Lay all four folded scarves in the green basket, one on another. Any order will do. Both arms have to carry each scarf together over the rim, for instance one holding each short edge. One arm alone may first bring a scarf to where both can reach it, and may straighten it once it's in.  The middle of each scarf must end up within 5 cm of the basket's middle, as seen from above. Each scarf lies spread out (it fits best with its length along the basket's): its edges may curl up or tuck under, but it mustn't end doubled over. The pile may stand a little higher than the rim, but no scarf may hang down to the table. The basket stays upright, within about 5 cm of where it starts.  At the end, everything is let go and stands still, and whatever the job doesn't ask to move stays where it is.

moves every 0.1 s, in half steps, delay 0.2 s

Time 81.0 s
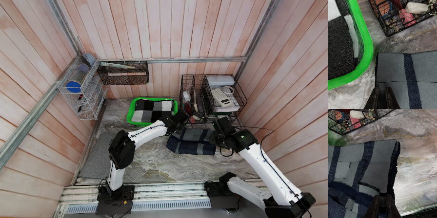C550 R571669337503588547594514468009 L520687370520583551591504458009

R493476524508506500493 L484352538533490474491
R495480521508508500493 L491354539533490474492
R500480520508508500493 L494354539533492474491
R508488511510510499493 L501356538536492474492
R510488510509510497493 L508354540537492472491
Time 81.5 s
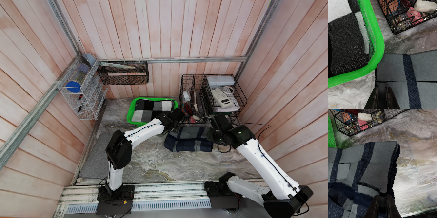C550 R568667340501588547594515470009 L515685370517585550592504460009

R510488510509510497493 L509354538539492471492
R511488512509510497493 L511354540539492471492
R513490510509508497493 L509360538537494472491
R505488511507506499493 L504370541534492475491
R487484521507500502493 L488386542530490479491
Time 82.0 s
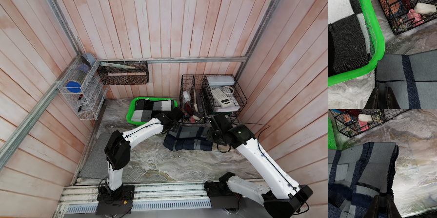C550 R568666340502588548593515468009 L515680371519583553592503461009

R473480529506496506493 L480412539523490483492
R467484532504496507493 L475450529512492489491
R471492525501496504493 L477496514
R479498512497494503493 L483520508494500503491
R481500507496494501493 L489522503493502504491
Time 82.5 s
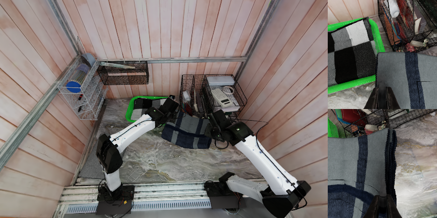C550 R565662346501585553593520467009 L510660379523571567595499468009

R484500504494492500493 L492520500493504504491
R483502503494492500493 L490518498493504504491
R483504503494492500493 L490514498494504503491
R483504503493492501493 L492512497494504503491
R487506498493492501493 L497512494493506501491
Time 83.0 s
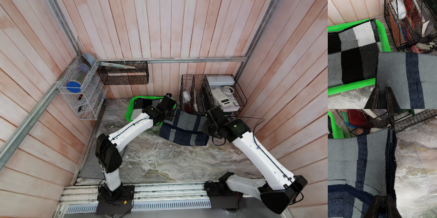C550 R562661349499584554593521469009 L506660381521571567596499471009

R492506494493492501493 L502514493493506501491
R493508490494492500493 L506518492493508501491
R493510490493492498493 L507520490493508501491
R493510490493492498493 L507520490493508501491
R496510490493494498493 L509520489493508501491
